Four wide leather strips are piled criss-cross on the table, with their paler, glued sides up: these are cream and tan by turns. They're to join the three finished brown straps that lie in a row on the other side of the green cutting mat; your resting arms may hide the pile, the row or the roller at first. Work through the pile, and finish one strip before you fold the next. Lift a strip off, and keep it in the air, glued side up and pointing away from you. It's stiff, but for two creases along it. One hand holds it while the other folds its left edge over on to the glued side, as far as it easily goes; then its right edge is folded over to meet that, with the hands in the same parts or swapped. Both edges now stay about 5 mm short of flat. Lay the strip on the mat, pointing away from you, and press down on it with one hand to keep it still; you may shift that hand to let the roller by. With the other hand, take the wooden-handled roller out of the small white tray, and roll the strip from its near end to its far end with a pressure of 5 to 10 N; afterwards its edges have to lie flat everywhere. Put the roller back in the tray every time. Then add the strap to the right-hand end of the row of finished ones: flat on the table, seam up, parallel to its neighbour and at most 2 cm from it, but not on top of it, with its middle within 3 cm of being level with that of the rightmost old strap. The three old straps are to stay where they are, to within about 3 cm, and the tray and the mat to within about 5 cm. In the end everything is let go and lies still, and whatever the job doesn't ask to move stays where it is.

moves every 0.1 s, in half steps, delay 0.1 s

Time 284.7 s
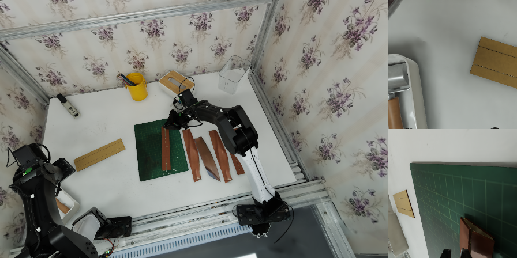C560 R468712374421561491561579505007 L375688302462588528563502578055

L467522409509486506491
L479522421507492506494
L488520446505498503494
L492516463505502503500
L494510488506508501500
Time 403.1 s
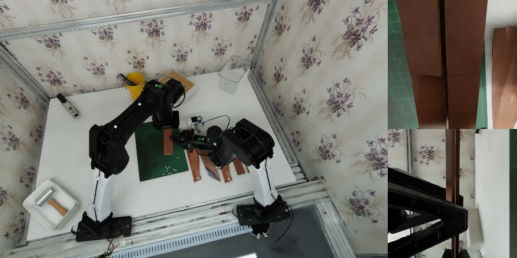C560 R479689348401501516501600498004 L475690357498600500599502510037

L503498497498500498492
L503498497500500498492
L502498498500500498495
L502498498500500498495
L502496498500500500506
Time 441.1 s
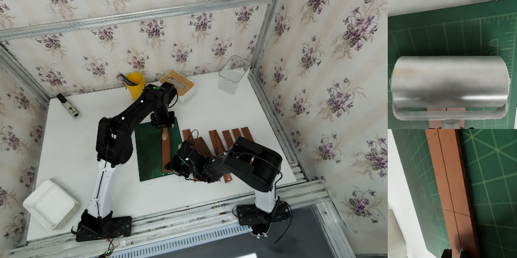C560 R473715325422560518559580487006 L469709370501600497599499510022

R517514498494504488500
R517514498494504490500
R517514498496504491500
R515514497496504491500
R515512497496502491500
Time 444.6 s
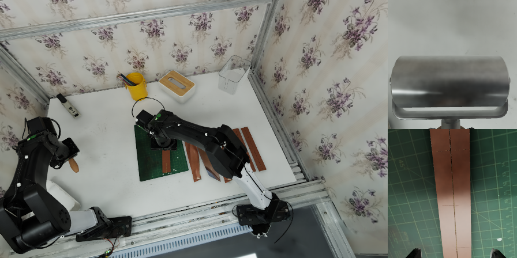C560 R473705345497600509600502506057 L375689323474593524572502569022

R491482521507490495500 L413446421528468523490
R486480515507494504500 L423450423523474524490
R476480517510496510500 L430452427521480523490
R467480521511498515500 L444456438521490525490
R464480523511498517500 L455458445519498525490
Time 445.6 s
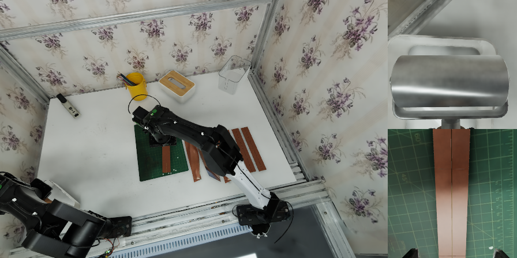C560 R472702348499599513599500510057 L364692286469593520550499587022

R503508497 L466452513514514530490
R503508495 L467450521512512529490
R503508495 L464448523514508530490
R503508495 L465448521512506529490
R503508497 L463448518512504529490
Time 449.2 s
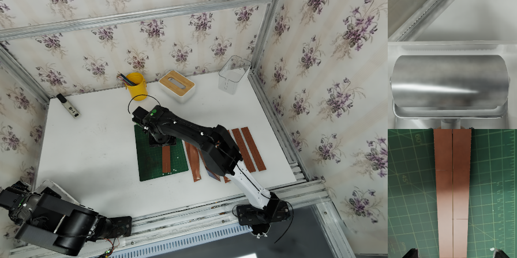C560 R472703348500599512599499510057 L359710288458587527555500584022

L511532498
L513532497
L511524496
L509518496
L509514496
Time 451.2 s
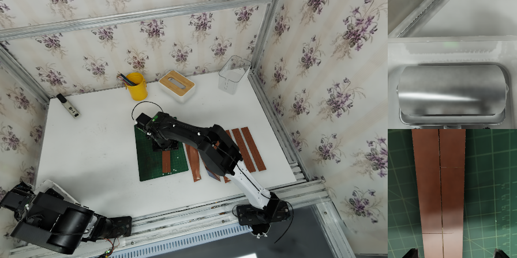C560 R475713346502599510599497510057 L359713288457586528555500583045

R485516511505500507500 L512476492497498495500
R488516508503500505500 L508444492
R493518505 L506422493
R493514505 L512400490
R495512503 L523392487496500491500
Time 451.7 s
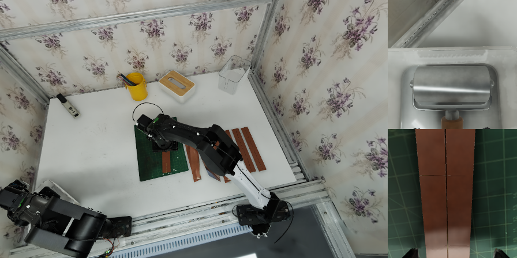C560 R473715347500599512599499510057 L359701288454584529555501583045

R498512502 L551406511494510488500
R498512502 L575426539495522487500
R498512502 L599460569495536485506
R500512502 L603476580495540487505
R500512500 L598480584494538490506
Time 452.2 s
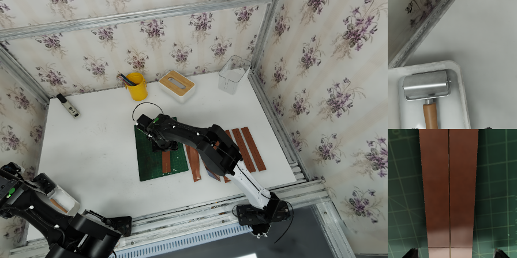C560 R473715347499599513599500510057 L370684299461584538571501571050

R500512500 L589476586495536495500
R500512498 L579470585498534498505
R502510498 L571468586498532500500
R502506498 L559472577498526500500
L552474571500522502500
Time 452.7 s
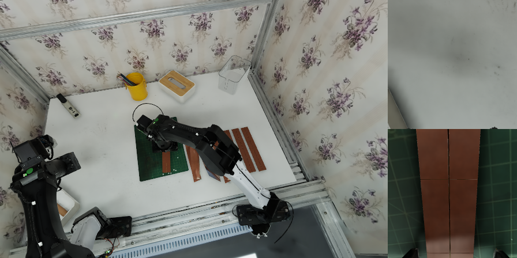C560 R473716347499599512600499510057 L389678319478585548590499543056

L535482553500514502500
L525482543502510502500
L506486526
L498488516
L493490511
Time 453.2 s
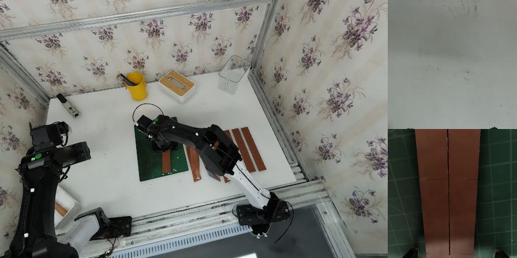C560 R473716347500599512600499510057 L396677326483586549594499534056

L494492509
L494492509
L494492509
L494492509
L494494507
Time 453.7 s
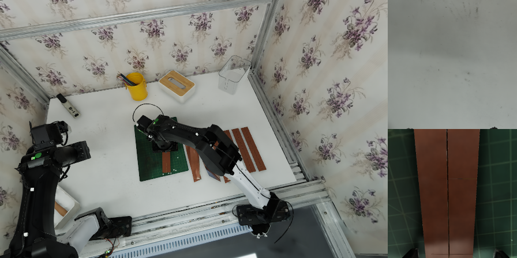C560 R473716347500599512600499510057 L395676327482585549594500535056

L497496503
hold
hold
R498500502
R498502502
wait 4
R500504500
R500506500
R500506500
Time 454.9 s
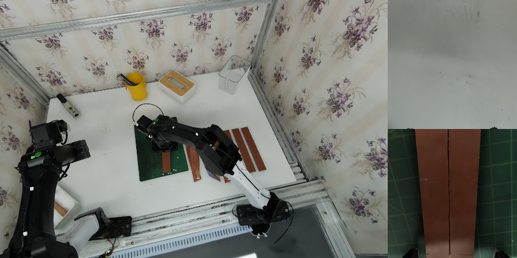C560 R473716347499599512600500510057 L395676327481585549593500536056

R502506498
R502506498
R502506498
R502506498
R502506498
R502504498
R502504498
R502504498
R502504498
R502504498
R502504498
R502504498
R502504498
R502504498
R502504498
R502504498
R502504498500500500495
R502504498500500500495
R504504499500500498492
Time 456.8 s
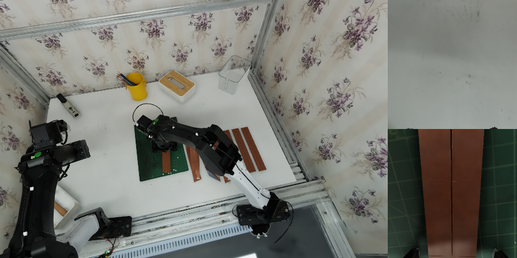C560 R472717348499599513600500510054 L395676327481585549593500536056

R502504498500500498492
R502504498498500498492
R502500498500500498492
R500500500500498500492
R500498500500498500492
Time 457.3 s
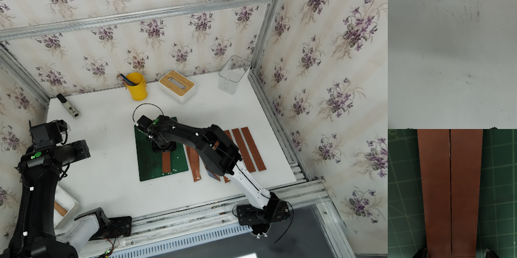C560 R472717348499599513600500510041 L395676327481585549593500536056

R500498500500498500492
R500498500500498500492
R500498500500500500492
R500498500500498500495
R500498500500498500495
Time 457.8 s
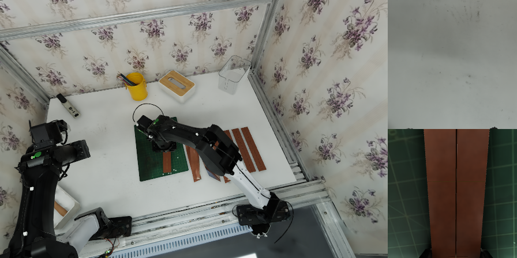C560 R473717348499599513600500510034 L395676327481585549593500536056

R500498500500498500506
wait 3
R500482500
R500466500
R514446501
R527424500
R553400502502496500500
R583374506502494502500
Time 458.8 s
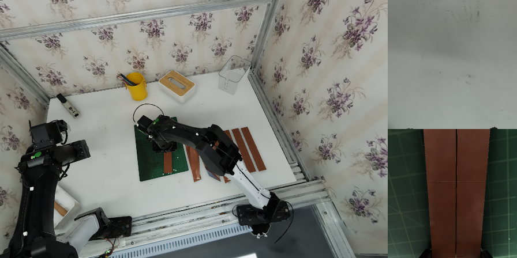C560 R476716346502599510599497510035 L395676327481585549593500536056

R605362515505494507500
R612366521508492510500
R621398519508490510500
R624432513506488508500
R624454513506486508500
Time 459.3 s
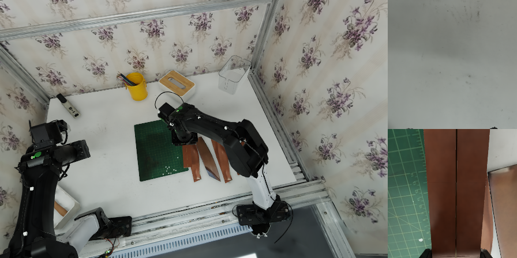C560 R502701347504600509599496510035 L395676327481585549593500536056

R618460520510486510500
R613456525513484513500
R613454527515484514500
R612456529516482512500
R615460528514482509500
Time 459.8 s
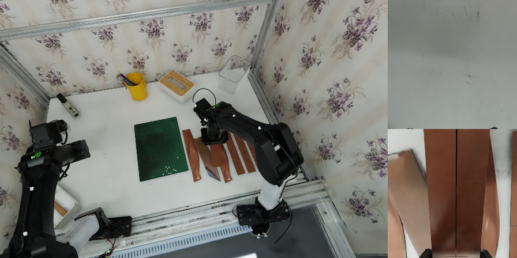C560 R531701348503600506599496512035 L395676327481585549593500536056

R615464526514480509500
R618466524515480507500
R619466525515478507500
R619466527515478505500
R611474525515478505500
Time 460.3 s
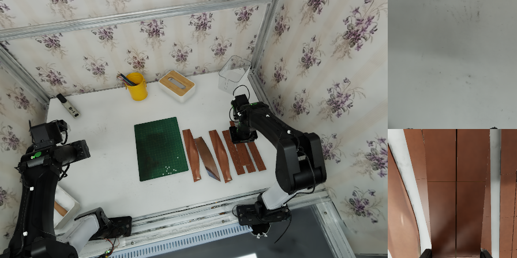C560 R559701350501600506599498514035 L395676327481585549593500536056

R603484523516478504500
R585496521516478504500
R572504524516478504500
R562512526516480502500
R561520528514482501500
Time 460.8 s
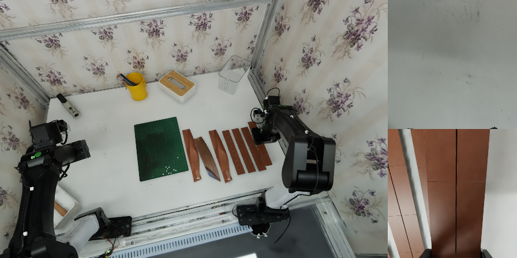C560 R579705350500600507598499519035 L395676327481585549593500536056

R552518526514484501500
R545512529514486501500
R524496528516488502500
R510486527514490501500
R501480525514492501500
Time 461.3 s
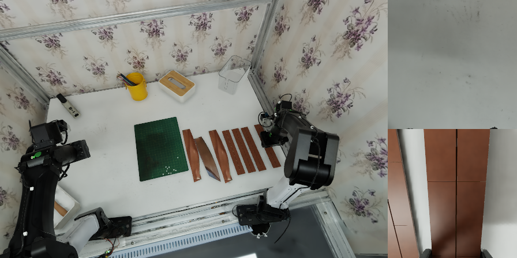C560 R587711351499600507597499523035 L395676327481585549593500536056

R501478523512494501500
R500478520510496500500
R500478518510496502500
R500478516510496502500
R502480517510498500500
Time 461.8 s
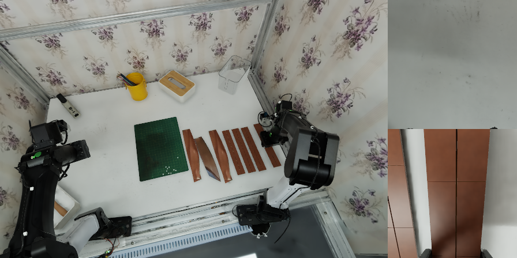C560 R586711351498600508597500526035 L395676327481585549593500536056

R505480515508500500500
R505482513509500498500
R504486511
R502494502
hold
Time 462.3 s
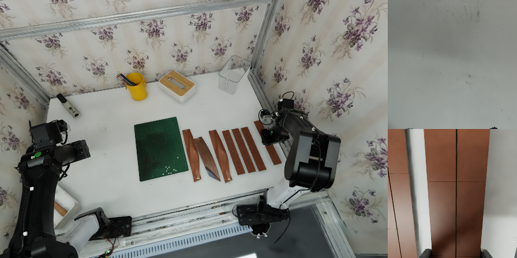C560 R587708354498599513597498526035 L395676327481585549593500536056

hold
hold
R493514496
R484526496
R479538493
R476548487
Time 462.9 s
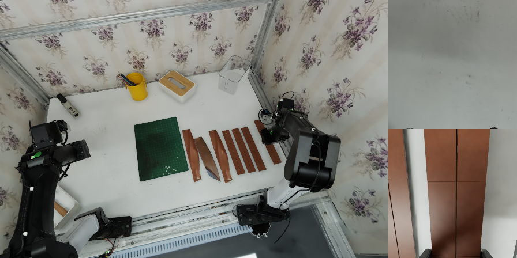C560 R586710354499599515596497526035 L395676327481585549593500536056

R482546488
R488542489494504501500
R492538492494504501500
R492536488492502500500
R491532486492502500500
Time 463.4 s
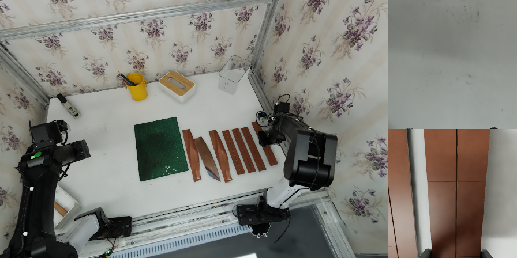C560 R585713355499599516597497526035 L395676327481585549593500536056

R491530484492502500500
R492528482492502500500
R492526482490502500500
R492524482490500500500
R494524482490500500500
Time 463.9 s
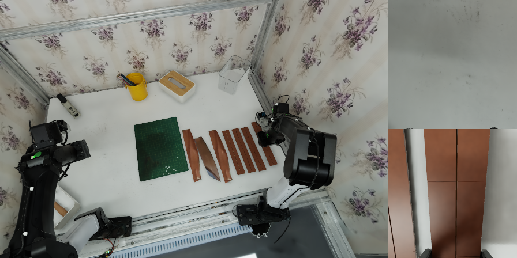C560 R584714355499599516597497526035 L395676327481585549593500536056

R496522483492500500500
R499514487
R499506496
hold
hold
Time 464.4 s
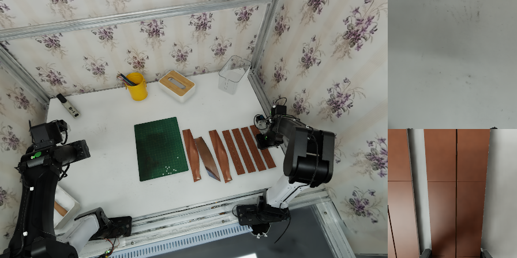C560 R583717353498599513597499526035 L395676327481585549593500536056

R504500501500500500514
R506500501500500500506
R506500501
R506498501
R505498503
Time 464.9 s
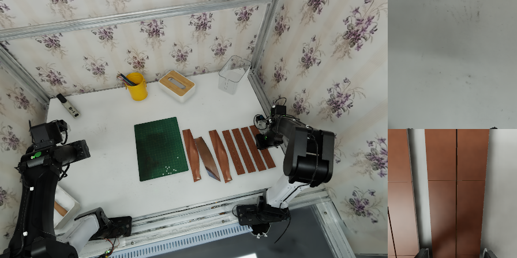C560 R583717352498599512597499526041 L395676327481585549593500536056

R503498503
R503498503
R503498503
R503498503
R503498503
R502496502
R502496502
R502496502
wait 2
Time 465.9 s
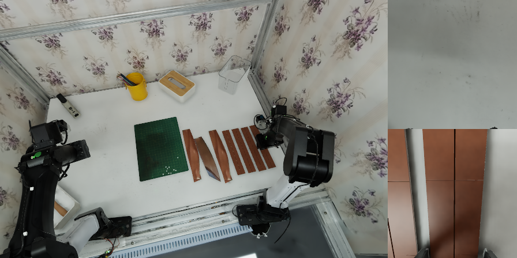C560 R584717353498599513597499526041 L395676327481585549593500536056

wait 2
R500482500
R500466500
R498434500
R495406497
R474380490508500502505
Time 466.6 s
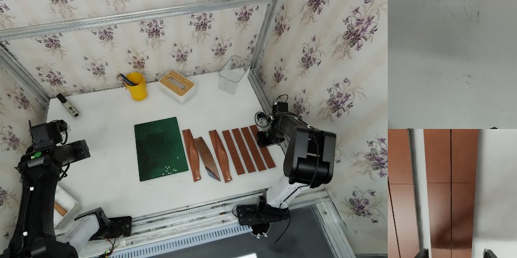C560 R584710354498599514597498526041 L395676327481585549593500536056

R453368479513500505505
R432370466514502509510
R420372464513502513507
R423388466511504515509
R431402470511504515506
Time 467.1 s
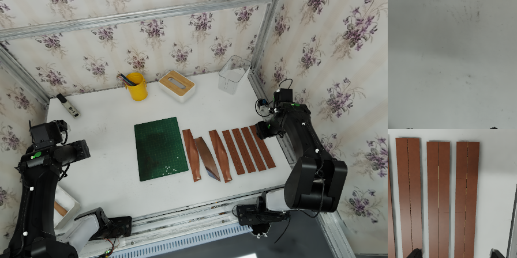C560 R574683353496596527596496528054 L395676327481585549593500536056

R445428471508506512505
R456444476506506512500
R471468483502506509500
R482482490501504506500
R487492493501502506500
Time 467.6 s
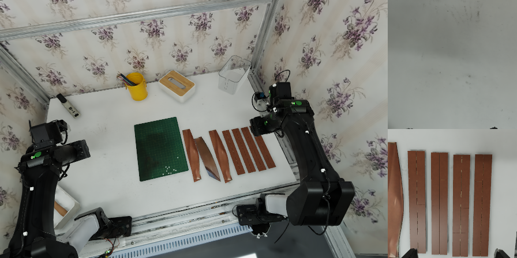C560 R568673350493595530597498526058 L395676327481585549593500536056

R489492495
R488490499
R490490500
R490490500
R492492500
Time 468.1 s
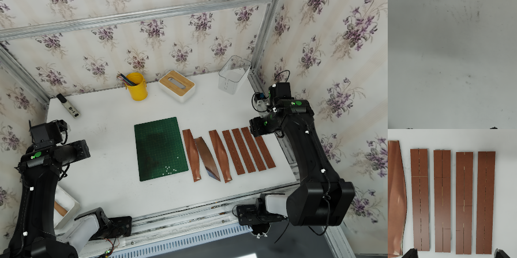C560 R567673349492595530597500525058 L395676327481585549593500536056

R496494501
hold
hold
hold
hold
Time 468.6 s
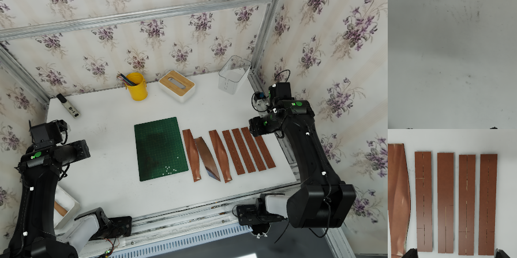C560 R567672349491595531597501526058 L395676327481585549593500536056

hold
hold
hold
hold
hold
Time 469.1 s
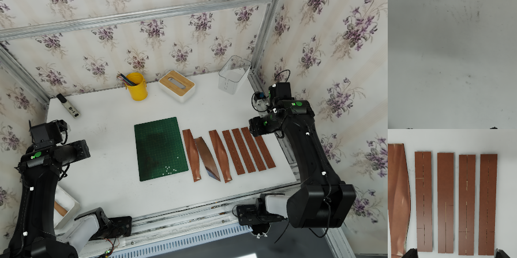C560 R567672349491595531597501526058 L395676327481585549593500536056

hold
hold
hold
hold
hold
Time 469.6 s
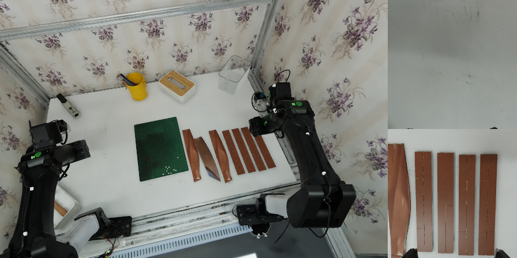C560 R567672349491595531597501526058 L395676327481585549593500536056

done
